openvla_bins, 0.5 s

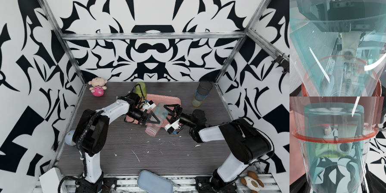R 120 84 753, -88 -37 30, -4 -57 -82, 89. L 59 152 711, 89 46 0, 22 -43 -88, 80. Camera 802, 0 -62 -78

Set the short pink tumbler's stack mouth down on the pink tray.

124 126 130 127 127 128 255 128 128 128 128 128 128 111
